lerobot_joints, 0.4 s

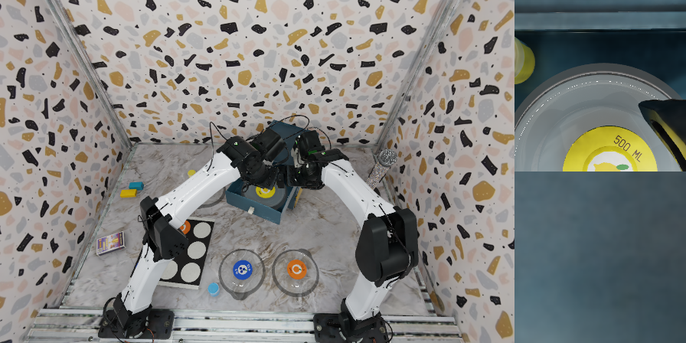R joints 19 100 87 -50 -7 14, 398 -149 171, 39 26 -88, 15 -96 -22, 94. L joints -49 128 140 -76 -11 -22, 370 -54 217, 43 -19 -88, -39 -92 1, 0. Camera -139 -43 866, 64 1 -77, 2 -100 0
{"right_j1.pos": 18.9, "right_j2.pos": 100.0, "right_j3.pos": 87.3, "right_j4.pos": -50.4, "right_j5.pos": -7.3, "right_j6.pos": 14.4, "right_grip.pos": 99, "left_j1.pos": -49.3, "left_j2.pos": 128.2, "left_j3.pos": 140.3, "left_j4.pos": -76.0, "left_j5.pos": -11.0, "left_j6.pos": -22.1, "left_grip.pos": 0}

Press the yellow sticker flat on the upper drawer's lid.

{"right_j1.pos": 18.9, "right_j2.pos": 100.1, "right_j3.pos": 86.9, "right_j4.pos": -52.0, "right_j5.pos": -6.5, "right_j6.pos": 14.1, "right_grip.pos": 100, "left_j1.pos": -49.2, "left_j2.pos": 129.2, "left_j3.pos": 140.5, "left_j4.pos": -76.7, "left_j5.pos": -10.9, "left_j6.pos": -22.1, "left_grip.pos": 0}
